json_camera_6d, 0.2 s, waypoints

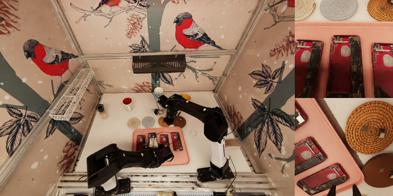R 158 181 856, 5 68 73, 47 -66 58, 21. L 36 320 800, -4 -5 100, 100 -7 3, 78. Camera 863, -4 -67 -74
{"right": {"position": [0.158, 0.181, 0.856], "rotation": [-0.881, -0.313, 0.355, 0.470, -0.664, 0.582], "gripper": 0.021}, "left": {"position": [0.036, 0.320, 0.800], "rotation": [-0.068, -0.996, -0.050, 0.997, -0.070, 0.034], "gripper": 0.078}}

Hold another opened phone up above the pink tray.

{"right": {"position": [0.157, 0.179, 0.851], "rotation": [-0.881, -0.319, 0.350, 0.472, -0.664, 0.580], "gripper": 0.022}, "left": {"position": [0.038, 0.322, 0.799], "rotation": [-0.069, -0.997, -0.041, 0.997, -0.069, 0.017], "gripper": 0.078}}
